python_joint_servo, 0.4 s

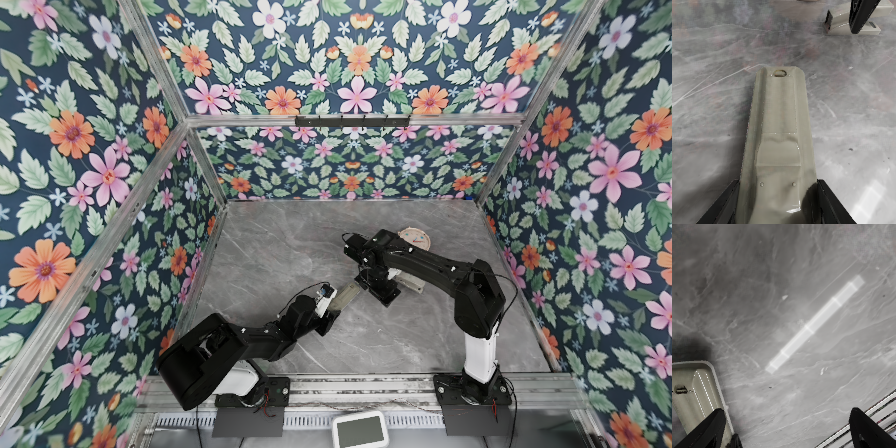R joints 46 113 94 -77 0 94, 243 -55 101, -7 -8 -99, -73 -67 11, 85. L joints -42 78 10 35 5 -4, 227 86 40, 57 -61 -56, -68 -73 10, 49. Camera -127 73 901, 64 0 -77, -1 -100 0
right.servo_j([0.810, 1.970, 1.644, -1.353, 0.003, 1.641])
right.gripper.move(0.085)
left.servo_j([-0.724, 1.360, 0.177, 0.604, 0.080, -0.078])
left.gripper.move(0.049)

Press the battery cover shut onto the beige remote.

right.servo_j([0.809, 1.664, 1.287, -0.885, -0.010, 1.675])
left.servo_j([-0.589, 1.318, 0.220, 0.589, 0.332, -0.354])
left.gripper.move(0.006)
